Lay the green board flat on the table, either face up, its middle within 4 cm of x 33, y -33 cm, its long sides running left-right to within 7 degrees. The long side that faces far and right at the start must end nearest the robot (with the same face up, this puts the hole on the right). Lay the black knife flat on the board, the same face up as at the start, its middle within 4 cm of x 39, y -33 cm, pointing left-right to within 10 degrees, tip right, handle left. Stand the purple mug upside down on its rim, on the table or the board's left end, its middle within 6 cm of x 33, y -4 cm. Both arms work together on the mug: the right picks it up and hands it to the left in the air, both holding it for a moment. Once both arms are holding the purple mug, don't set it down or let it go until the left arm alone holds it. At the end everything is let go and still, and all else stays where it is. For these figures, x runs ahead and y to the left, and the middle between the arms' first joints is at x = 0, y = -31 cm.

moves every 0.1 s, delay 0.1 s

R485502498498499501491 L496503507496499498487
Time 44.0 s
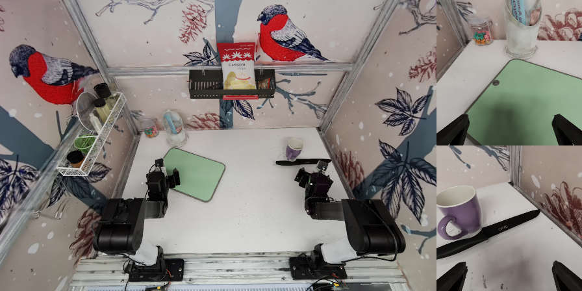C550 R602695373537534586591505459089 L429696380489539591599501511089

R470504497495499502491 L492505515491498496487
R459505495493499503494 L489506523488498494492
R459501494493501504490 L487506526486498492486
R464498494494504504491 L488512522484498491486
R465500493493505504495 L490518519482498491492
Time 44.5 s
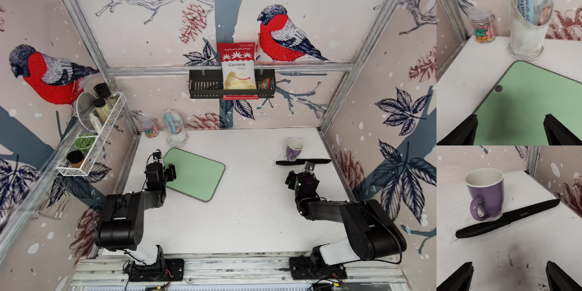C550 R585697372529542586594505466072 L425696388489549587599498514064

R465502492492505503490 L491519517481498491486
R466503491492505503490 L491518517481498490486
R466504491492505503495 L490516517481498490492
R466507490491505502491 L490516517482498490487
R466510490490505502491 L490516516481498490487
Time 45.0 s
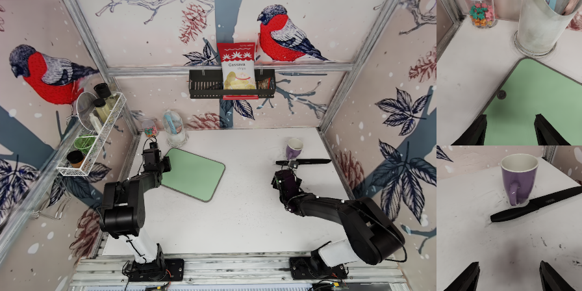C550 R567698371524551583595508468059 L420699398491565575598492518045

R466510489490505501495 L491517515481498490492
R467509489490505501490 L491516514481498490486
R466508489490505501490 L491516513481498490486
R467507489490505501495 L491517512481498490492
R466507489491504500491 L491517512480497490486
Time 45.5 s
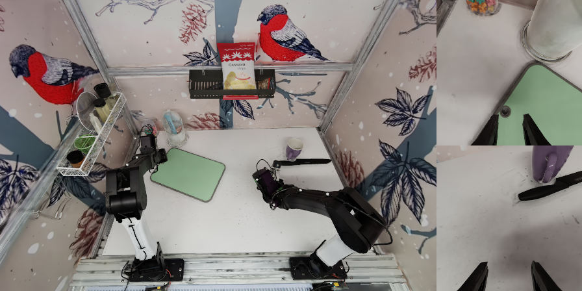C550 R548700369519562576594509469045 L415702408496579562596487523024

R467507489491504500491 L491517511480497490487
R467508489491503500495 L491516510480497490493
R466507489491503500490 L493520505481497490494
R465507489490502500491 L495524501481497491494
R463508488490501500495 L497528498482498491500
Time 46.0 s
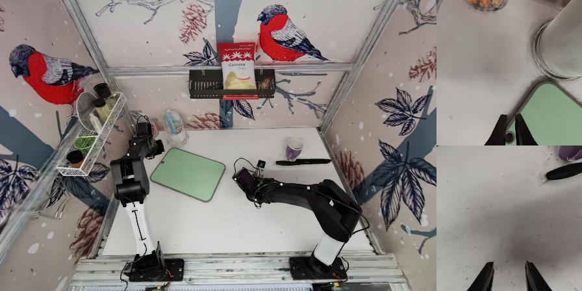C550 R531702368517569570594510468027 L411706418501588548594483529003

R463509488489501500491 L500523494486498493500
R463510487489501500491 L501516490490499495500
R463510487489500500494 L502508488493499496500
R463510486489500500491 L501504493496499497500
R465510486489500500491 L500502496497499497500
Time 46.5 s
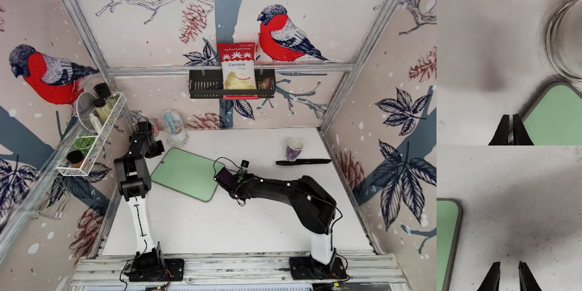C550 R512704366511576564594512469014 L411711417504592538594483531003

R469510487489500499495 L500502497497499498500
R479509488491500498500 L500502498498499498500
R485511489492500497500 L499502498
R490512489493501497500 L499503498
R491512491494500497500 L499503498
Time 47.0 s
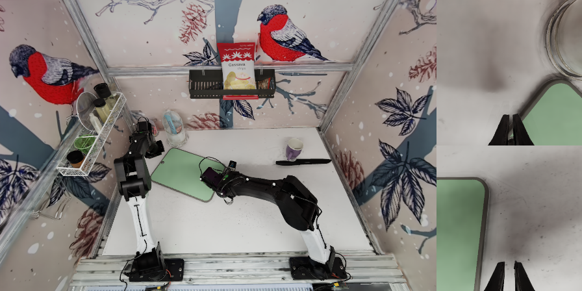C550 R500706365508581558594514469009 L411711417505592538593483531003

R492511491495500497500 L499503498
R494509492495500497500 L499503498
R494508493496500497500 L499503498
R495508494496500497500 L500503499
R495508494497500497500 L500502499
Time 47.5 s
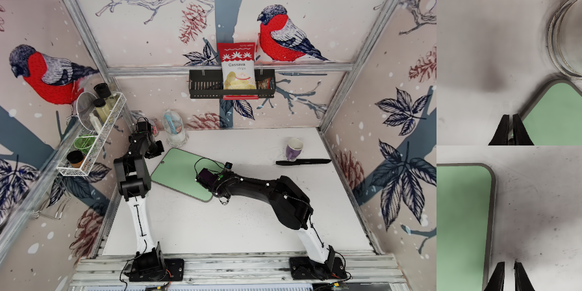C550 R496709364506584555594514468009 L411711417505593537593482532003

R495508494497500497500
R498506494497500496500
R500505494498500496500
R503504494498500496500
R504504494498500496500
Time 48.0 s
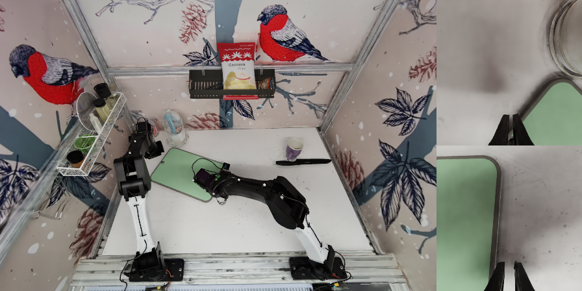C550 R493710364506584554594514468009 L411711416506593537593482532003

R504504494498500496500
R504504495498500496500
R504504495498500496500
R504504495498500496500
R504504495498500496500
R504504495499500496500
R503503496499500496500
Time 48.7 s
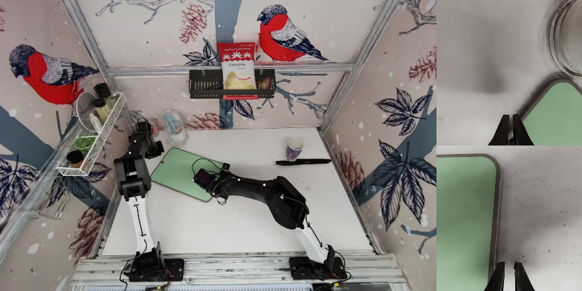C550 R494710363506585553594512468009 L411711416506593536593482532003

R502502497
R502501499
R502500499
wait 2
R499508500 L498508501
R496517500 L496517501
R496522502 L496522501
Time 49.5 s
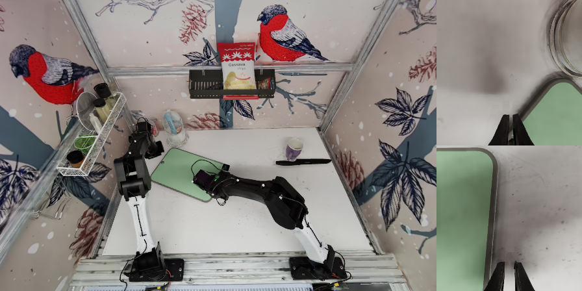C550 R494712362508585551594510468009 L411712417506593536593481532003

R497521503 L497523501
R498515505 L500521500
R499512504 L501519501
R501513504 L502516501
R502515503 L503515500
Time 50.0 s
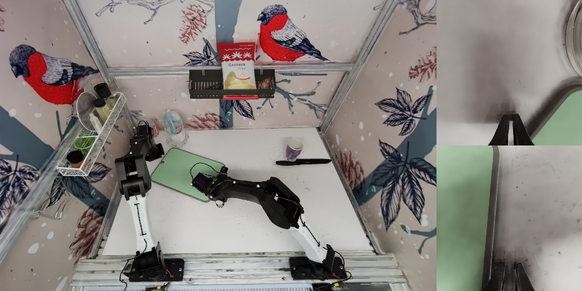C550 R492716363507585552594511469009 L409717418506593537593481533003

R501515503 L506517497
R500515503 L509517495
R498516503 L511519492497501500500
R498516503498501498500 L512519489496500500500
R494515504499500500500 L517521483493501498500
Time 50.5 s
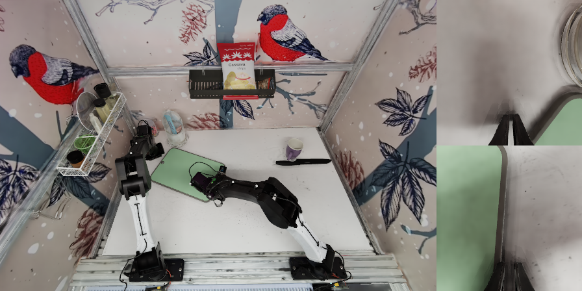C550 R490716365508584554594512469009 L409717420505591541593480532003

R489514506500500503500 L521522478491502495500
R483512506497499508500 L526522475486501492500
R478511505495498511500 L531522472482499488500
R480510497489496512500 L536520473479497486500
R483511490484494512500 L536521476478494487500
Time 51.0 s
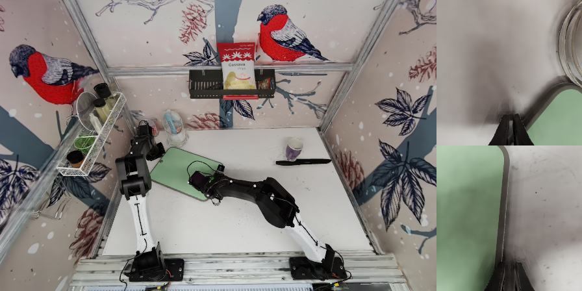C550 R488716366505584553594514469009 L411717419508592538590478537003

R489512479480493513500 L547521471477495487500
R494512469478491513500 L557521466477497487500
R502511460479490512500 L566521460477500488500
R501511463483491509500 L562523461479503488500
R504512463485491507500 L563523456479504489500
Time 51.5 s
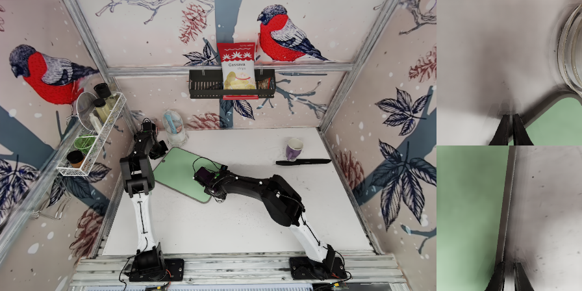C550 R490716360495592539594518470008 L418717419510595531585476546003

R507512466487492506500 L562522452479505489500
R505511471489493505500 L556522451479505490500
R510510469489493504500 L561521448479507490500
R507509476491494502500 L553520451479507491500
R512510472491494502500 L558519446479508491500
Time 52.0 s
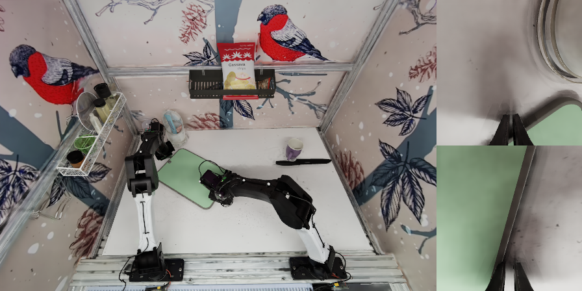C550 R493717353489594531594520472008 L426717417512595529584475547003

R509509478493495501500 L552519449480507491500
R514508473493494501500 L557520445479508491500
R510506479494495501500 L551519449479508492500
R515506475494494501500 L557519446479509492500
R511506480495495501500 L550519448480508492500
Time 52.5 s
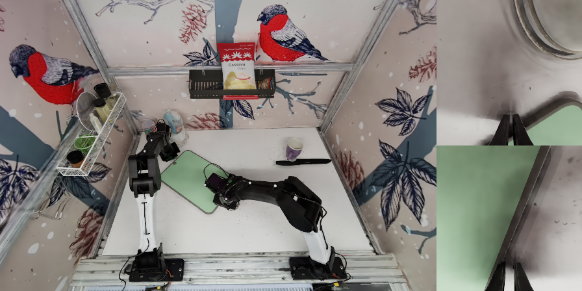C550 R498717347487596526595520474008 L433718415514595527585475545003

R515505476495495501500 L554519444479509493500
R511505482496495500500 L547519447480508493500
R515504478497495500500 L552518445480510493500
R519504475497494500500 L556517442480512494500
R516504479497495500500 L550516444480511494500
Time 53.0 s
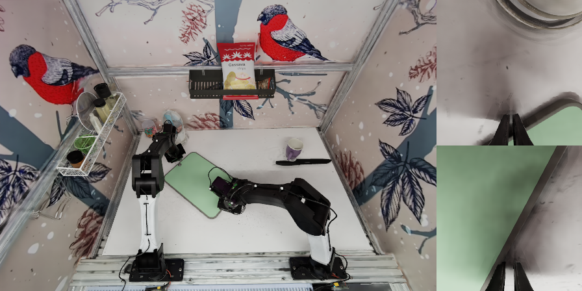C550 R502717340485596522595520477008 L442718412516596524587475542003

R517504478498495500500 L554517444480513494500
R519503478498495499500 L553514444481513495500
R515503483499495500500 L546514446481512495500
R517501481499494499500 L551515445482515495500
R516503481500494499500 L550515447483517496500
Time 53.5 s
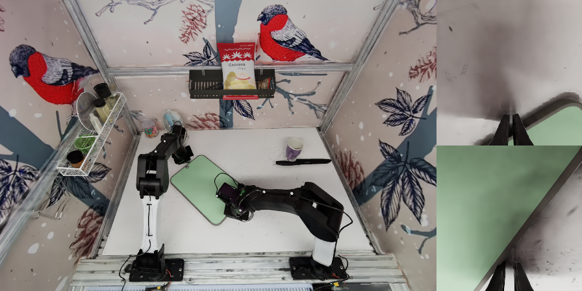C550 R508717333486597519596518480008 L453718408518596521590475535003

R514503484501495499500 L545515447483516496500
R512502485501495498500 L544514450484519497500
R510502488502495498500 L539514452484520497500
R509502490503495498500 L538514453485521497500
R508502493503496498500 L535515454484519497500
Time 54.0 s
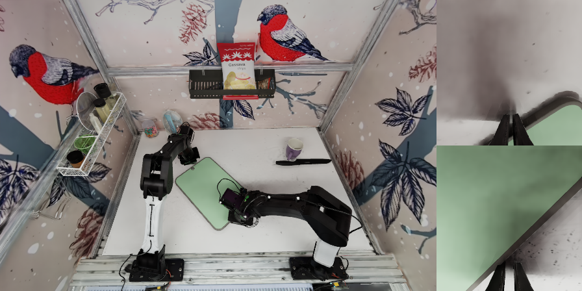C550 R512717327487597518598516485008 L462718405521596518594476522003

R506501495504496498500 L533515457485520498500
R505501497505496498500 L531516459486521498500
R504501498505496497500 L531517460486522498500
R504502499505496498500 L529518460486520498500
R502501499506496497500 L529519462487522498500
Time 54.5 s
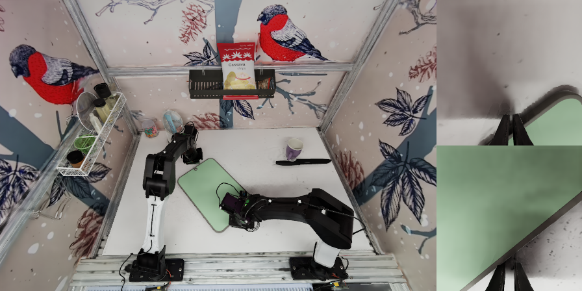C550 R512717324489597520599514490008 L466717405522596516597477506003

R499501499507496496500 L528519463488525498500
R499501500507496497500 L527519463487523498500
R500501503506498498500 L523518463487518498500
R500501506504499499500 L519516463486513498500
R500501508504500500500 L518517463486510498500
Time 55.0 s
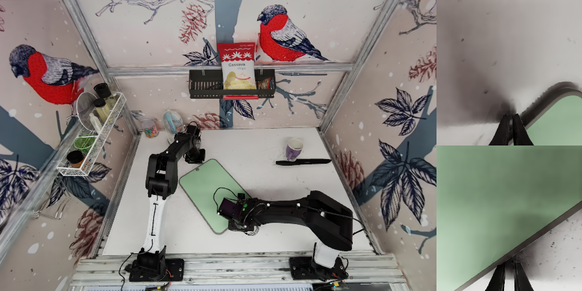C550 R512717322491597522599511494008 L468718405523596515597479490003

R500502508504500500500 L518517463486508498500
R500500500500500500500 L500500500500500500500
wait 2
L502501497
L502501497
L502501497
L501501497
L501501497
L501501497
L501501497
L501501497
L501501497
L501501497
L501501497
L501501497
L501501497
L501501497
L501501498
L501501498
L501501498
L501501498
L501501498
L501501498
L501501498
L501501498
L501501498
L501501498
L501501498
hold
R504484500 L498485499
R509469499500499501500 L494470499499502500500
R512468513499499503500 L492471486498503500500
